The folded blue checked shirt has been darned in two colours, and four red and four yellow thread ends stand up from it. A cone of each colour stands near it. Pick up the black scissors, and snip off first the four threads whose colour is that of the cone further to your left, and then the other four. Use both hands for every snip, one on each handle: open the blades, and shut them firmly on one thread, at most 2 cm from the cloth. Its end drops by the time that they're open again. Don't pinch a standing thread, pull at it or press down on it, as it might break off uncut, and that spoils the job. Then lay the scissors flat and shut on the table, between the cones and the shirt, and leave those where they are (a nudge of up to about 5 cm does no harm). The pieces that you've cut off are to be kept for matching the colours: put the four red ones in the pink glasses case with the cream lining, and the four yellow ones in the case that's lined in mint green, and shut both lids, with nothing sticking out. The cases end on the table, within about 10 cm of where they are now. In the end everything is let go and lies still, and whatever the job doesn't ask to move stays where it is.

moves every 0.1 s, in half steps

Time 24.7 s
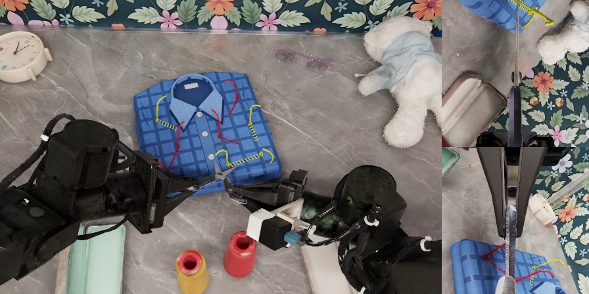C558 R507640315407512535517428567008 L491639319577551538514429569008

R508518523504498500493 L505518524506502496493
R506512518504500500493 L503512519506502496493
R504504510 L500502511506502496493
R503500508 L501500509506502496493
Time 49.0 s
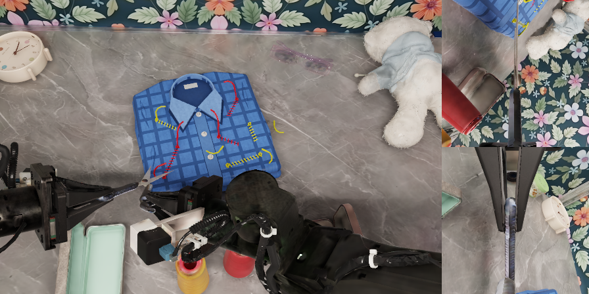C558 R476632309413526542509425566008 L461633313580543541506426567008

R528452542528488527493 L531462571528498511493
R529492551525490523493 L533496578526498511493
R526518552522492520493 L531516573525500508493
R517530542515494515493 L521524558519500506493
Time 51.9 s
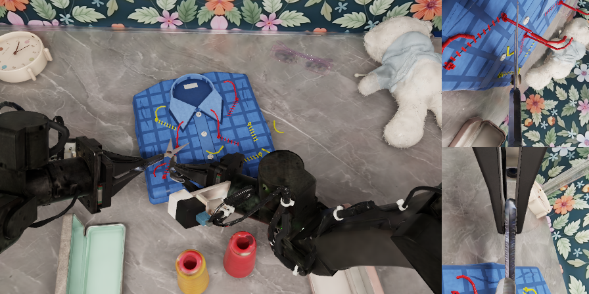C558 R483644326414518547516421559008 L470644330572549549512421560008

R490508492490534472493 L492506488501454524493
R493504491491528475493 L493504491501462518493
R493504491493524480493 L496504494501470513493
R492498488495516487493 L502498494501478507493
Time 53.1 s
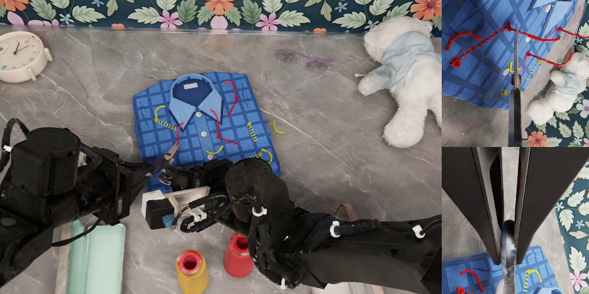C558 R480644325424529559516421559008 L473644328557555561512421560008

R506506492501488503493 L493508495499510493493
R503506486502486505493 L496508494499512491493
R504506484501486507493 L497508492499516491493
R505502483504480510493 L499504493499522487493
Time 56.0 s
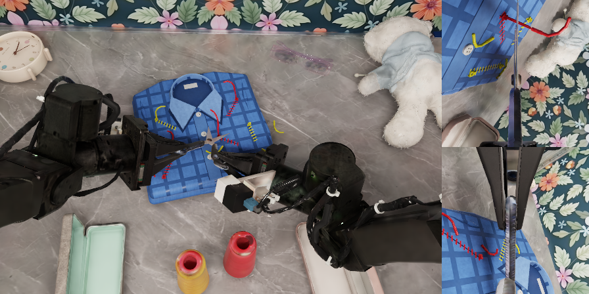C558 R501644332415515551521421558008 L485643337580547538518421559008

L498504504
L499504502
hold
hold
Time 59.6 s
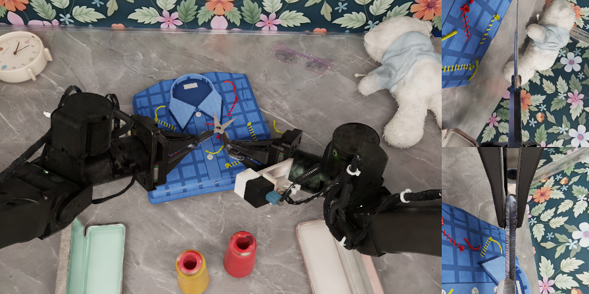C558 R507640336411513543512415550008 L491639339576539552509415552008

R546536567518472494493 L554522574521476491493
R531530560512482498493 L534522566515484495493
R520524556509490499493 L516522561510488497493
R509522542504494500493 L506522548504494500493
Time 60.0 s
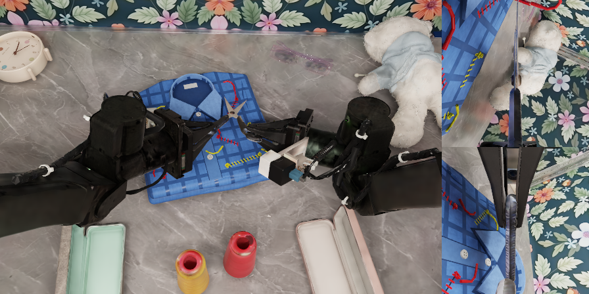C558 R514646348408512537507412546008 L497645350572535560504412547008

R505522536 L503522540
R503516525500500500493 L502516527
R501510518 L499512519500498500493
R499504508 L496506509
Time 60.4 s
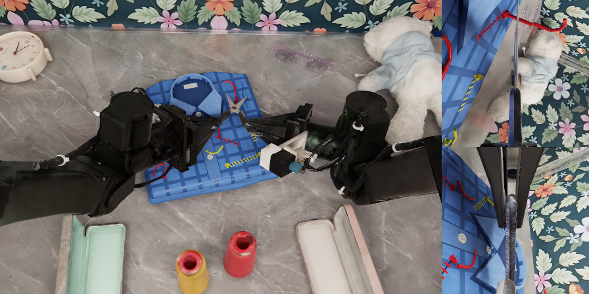C558 R514648352408512537507411546008 L498648354571535561504412547008

R498502504 L496504505
L497504503
L497504503
L497504503
L497504503
L497504501
L497502501
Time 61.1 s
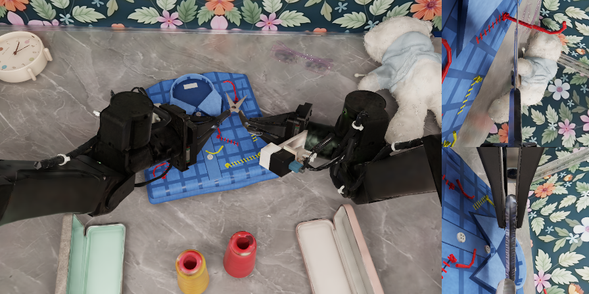C558 R514649352408512537507411545008 L498648354571535561503411546008

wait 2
R495506502495518491493 L496504498497486507493
R490512504493534484493 L497506497497470514493
R485510500493542480493 L504500495498462516493
R488502493496542479493 L507488492499458517493
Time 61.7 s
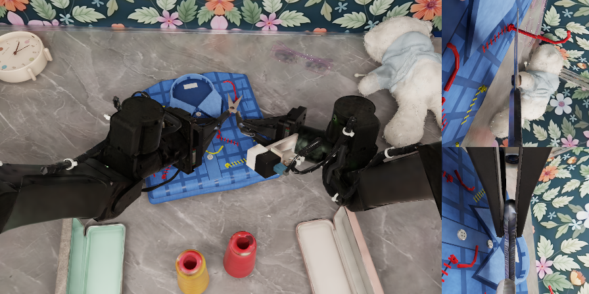C558 R511650352414517547507411545008 L499649354563538568504412546008

R489498491494534482494 L508484490501464513493
R489496489493526486493 L507484488500472511493
R489494485495518491493 L512482487500482506493
R487492479496512494493 L517482485500488504493
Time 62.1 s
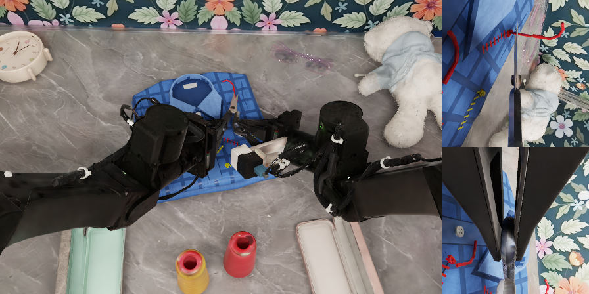C558 R510649352421523557507411545008 L502649354553541574503411546008

R486492481495506496493 L512482486501492503493
R488494482 L507482488499494502493
R486492481 L507482488
R486494481 L507482488
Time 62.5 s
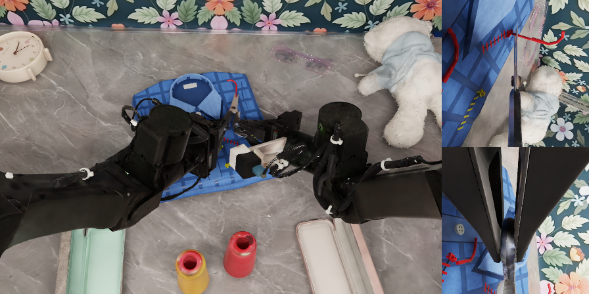C558 R510649352422524558507411545008 L502649354552541575503411546008

R492494488499496502493 L500484489500500500493
R497494492500492504493 L493488491501506498493
R497492492500490504494 L493488491502508496493
R499492493501486507494 L495488487500512496493
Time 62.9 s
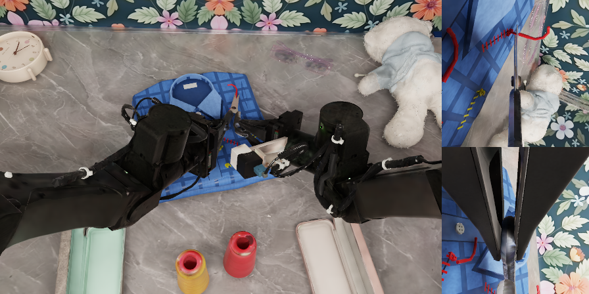C558 R510649352422523558507411546008 L502649354553541574503412547008

R497490492501484507494 L495490487500514494493
R496490490503482508493 L498492484500516494493
R497488486504476510494 L499498482499522491493
R498488484505468513494 L502502479499528491493
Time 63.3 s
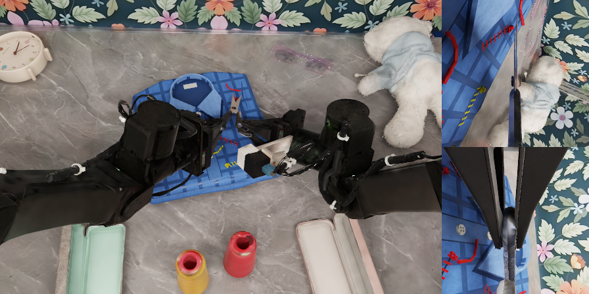C558 R511649352418521554507412546008 L501649354558540571504412547008

R505492493503470514494 L489506489497526490493
R514498503501474513494 L479512498497522490493
R503496488499484508494 L489506485496514494493
R492492471497492501494 L502496468496506498493
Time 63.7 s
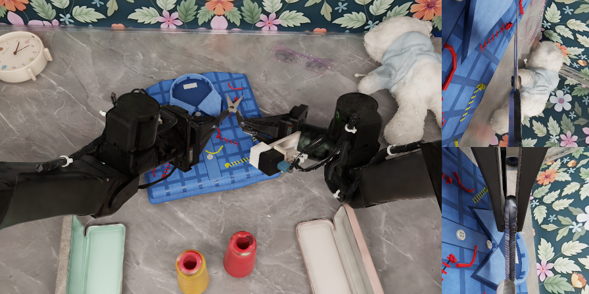C558 R512649353411516543507412547008 L498649355567537564504412547008

R491478458497504497494 L499478456499494502493
R495466448498510495494 L491464449502484505493
R496448440512524487494 L479444440514458512493
R501438440524536479494 L469432440527436520493
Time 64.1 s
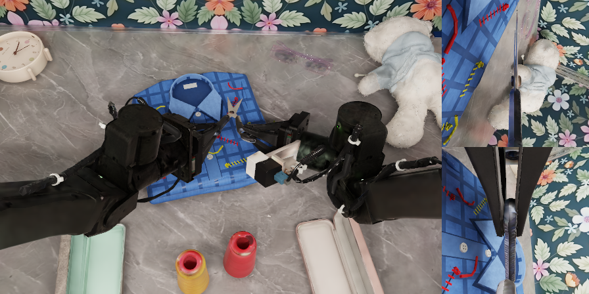C558 R511644345414517548507410544008 L499644347561537570503410544008

R494434426538534481494 L492426430539430511493
R488434417547526485494 L510420428547430502493
R498454426548512489494 L515442433546450497493
R506462433545500495494 L512454438544468494493
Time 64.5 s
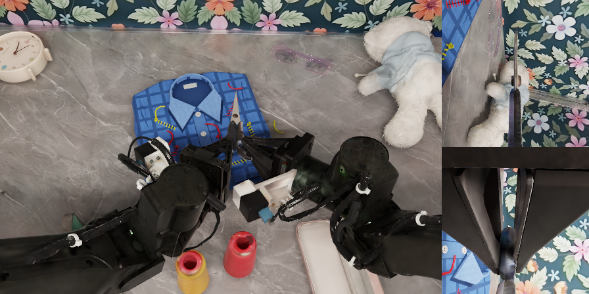C558 R511636333421512561504403524008 L504635334540523589500403525008

R507478451532494496493 L509474452532486496493
R504488463521496496493 L511490461520494498493
R499490476514498497493 L506490474513498499493
R499492482507500499493 L506492481509500499493
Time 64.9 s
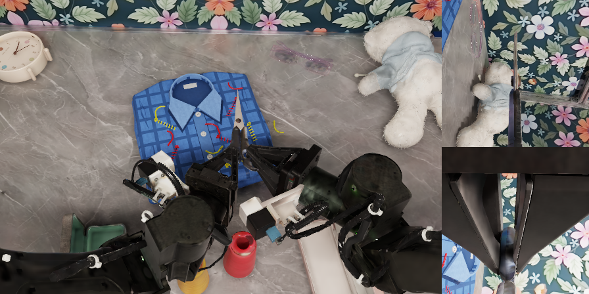C558 R512635329420507560503401515008 L506634330536514592499401515008

R497494486504500500535 L504494484
R497498486503500499536 L503498486
R498498488503500499525 L503500486
R508498497503504497500 L499504491
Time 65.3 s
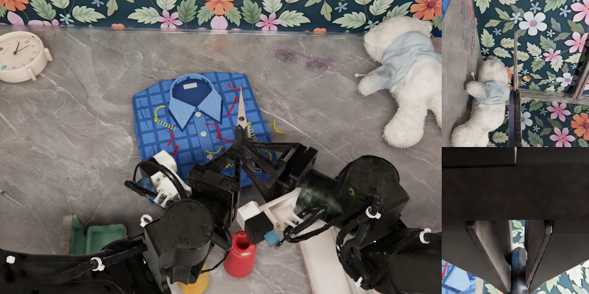C558 R510635327419506558503401515042 L507633329537511592499401512008

R509496499505506498500 L497508492
R508496501505504498500 L496510494
R506498502505504498500 L495508496
R506498496503498497500 L496504498
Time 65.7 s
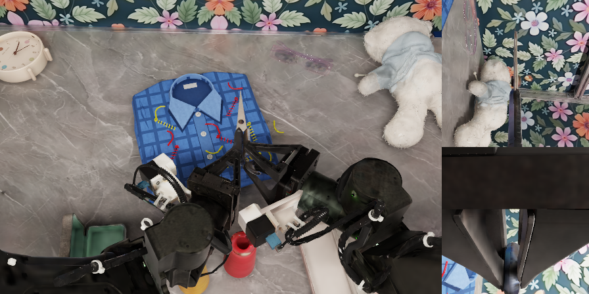C558 R511634327419506558502401514042 L507633328537511592499401512008

R508498486503490499500
R521498474502480501500
R534502464499472502500
R552504474492480503506
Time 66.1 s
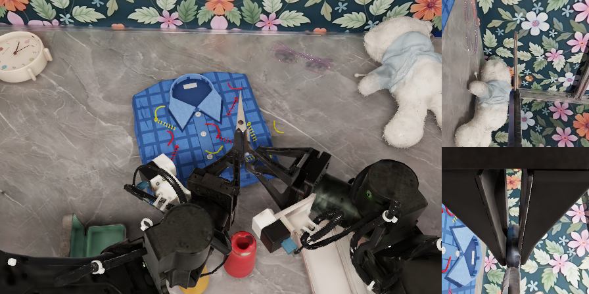C558 R515634325417506555502401514042 L506634328537511592499401512008

R560502479487488505506
R558512496462512513500
R553524509437532517500
R548530526415566523500
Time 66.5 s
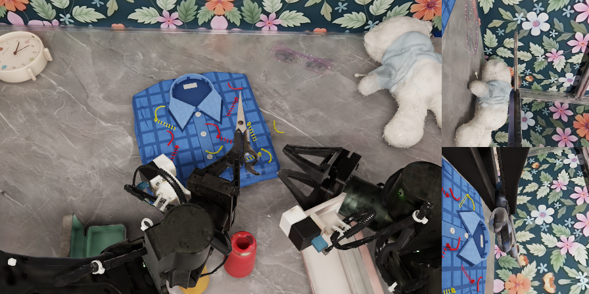C558 R524633324418507557507403523048 L506634328537511592499401513008

R555536544401596524500
R548524546398608527500
R549512548402614527500
R543510537404614528500
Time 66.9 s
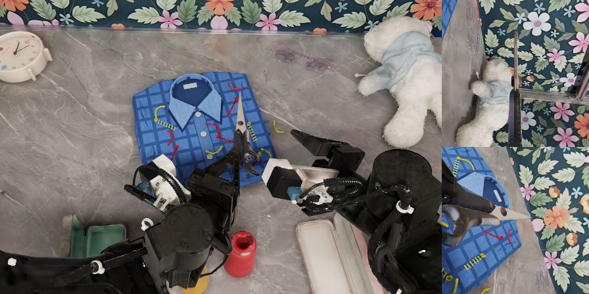C558 R526629330448530580539425554048 L506634328537512592499401513008

R537516521407612527500
R522528505407608527500
R510540491405606526500
R506544481405606521500
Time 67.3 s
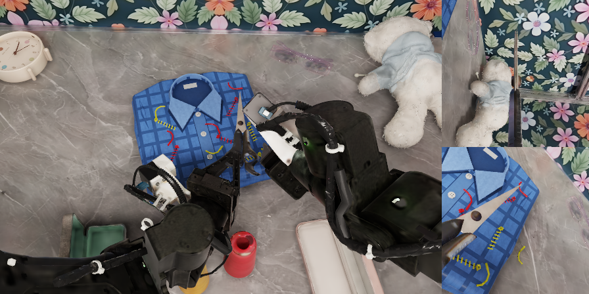C558 R521626333477559577573458554048 L506634328537512592499401513008

R506536474405608520500
R502528475408606519506
R494522472409602517506
R485520483420588517505
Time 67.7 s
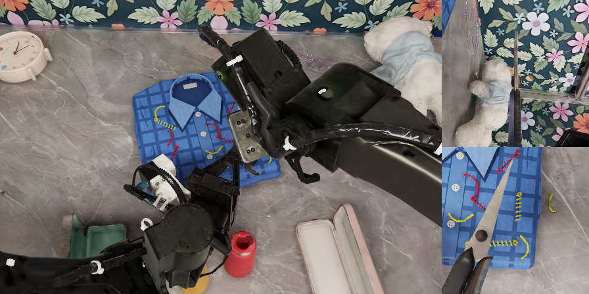C558 R515624337498585553596487525054 L506634328537512592499401513008

R476516490430574517500
R482516497450552512500
R489514506466536510500
R503518497477522504500
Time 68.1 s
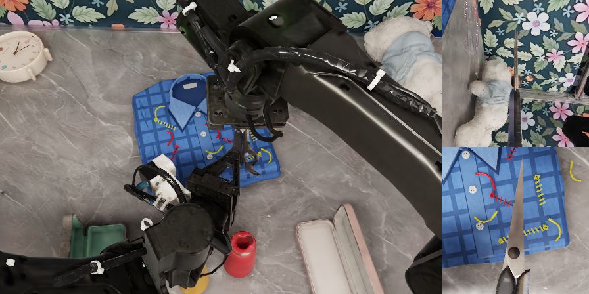C558 R509624340500593537600499504055 L506634328537512592499401513008

R509518493483512499500
R510518491486508497500
R508516497491506496500
R504514500493504497500
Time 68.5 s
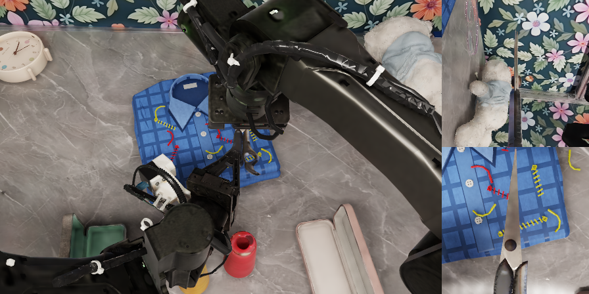C558 R509624339500594533600500500055 L506634328537512592499401513008

R504516502493504497500
R504514502494502498500
R504510502
R502504501
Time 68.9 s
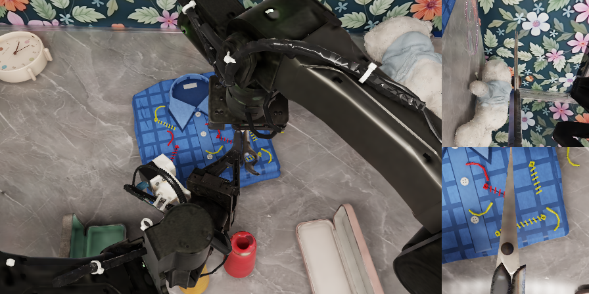C558 R510626339502595531600499499055 L506634328537512592499401513008

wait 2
R496506505
R494510510503500503500
R489524515
R488538519505498504500
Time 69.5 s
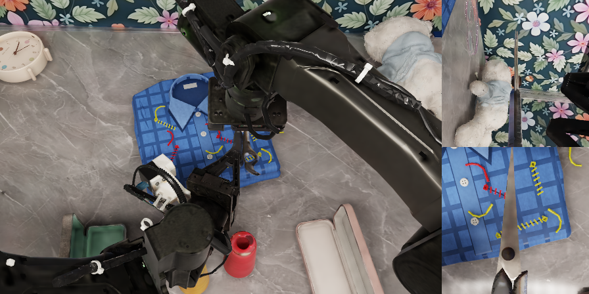C558 R509628340502595530600499499055 L506634328537512592499401513008

R491546516
R495548513504496502500
R498528510504498502500
R499508508505498504500
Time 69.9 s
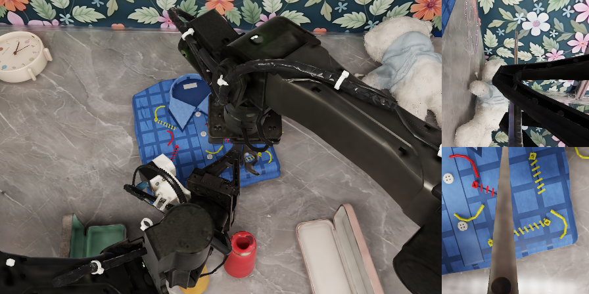C558 R510637341504596528600497498055 L506634328537512592499401513008

R498498506505498504500
R499496502
R499490502506496502487
R499490502506496502487
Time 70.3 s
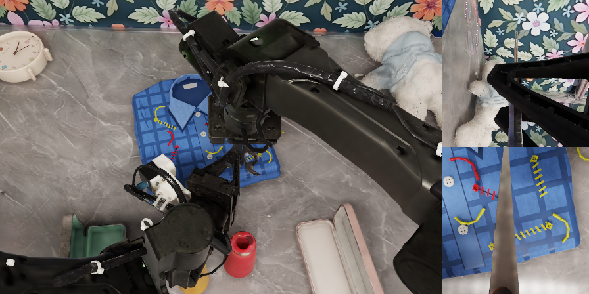C558 R509638341503596528600497498046 L506634328537512592499401513008

R499490502504496502493
R499488502506496502500
R499486502
R500486500
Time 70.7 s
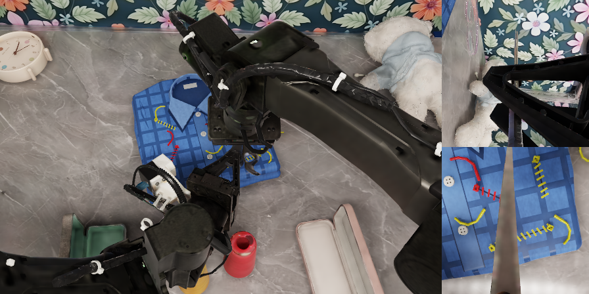C558 R509639341503596529600497499043 L506634328537512592499401513008

R500484500504500502460
R500486500504500502460
R502492501502500501469
R502492501502500501469
R502492501502500501469
R502492501 L500502500498498499527
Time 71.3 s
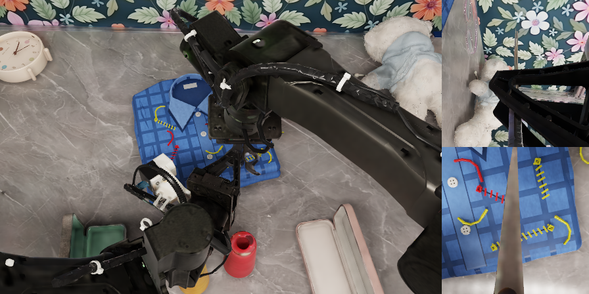C558 R509638341502596529600498500032 L507633328537511592499401513011

R502494501 L500502500498498499527
R502494501 L500502500498498499520
hold
R500508500
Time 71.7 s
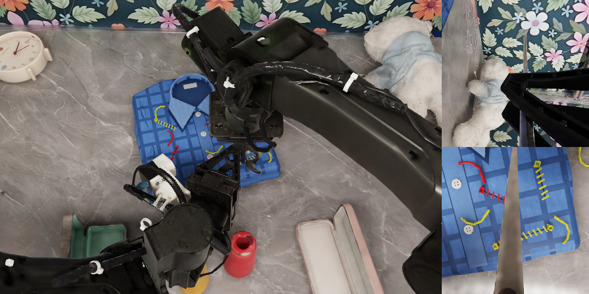C558 R509636341501595531600499500032 L506633328537511592498401513033

R500508500
R499508502 L495502487
R499508502 L490500472498500504500
R499508502 L471510449496506516500
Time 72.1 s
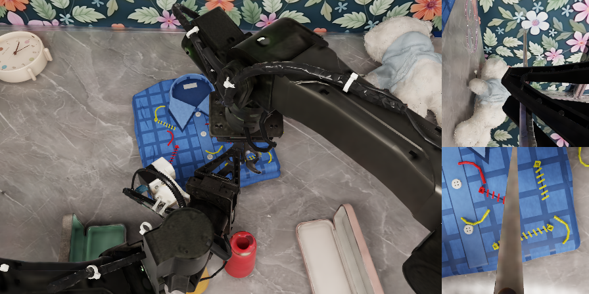C558 R509636341501595531600499500032 L506633325537512592499401513033

R499508502 L453522435495510528500
R490510503502486501490 L446546432490540556500
R481512505506472502490 L449566434484566580500
R470522499508444506490 L442568452483590595495
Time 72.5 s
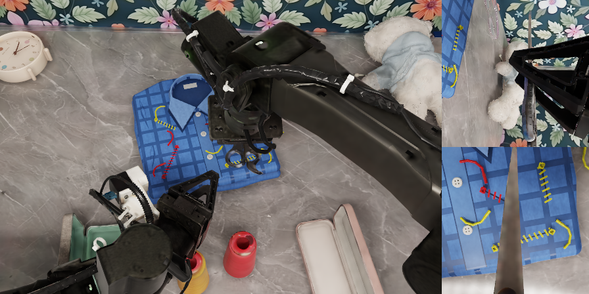C558 R509639341500595531600498507032 L497633317549523584521403514033

R459520490511420509490 L434574466482602603495
R456516475514400514490 L420576478482602607494
R454510470517390518490 L421564481481602605500
R456516465517386518490 L415544485481600600495
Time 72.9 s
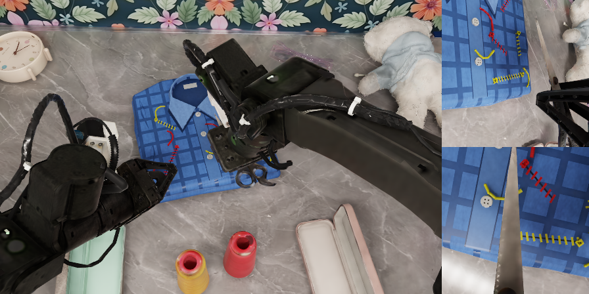C558 R507646336486595528587498549032 L480636322555553564566425505026

R457522463515384517490 L407536490481596598500
R458528459513384516490 L412534494480596591495
R462530456510384517490 L416532494478594586500
R463530453510386517490 L425522504480580574500
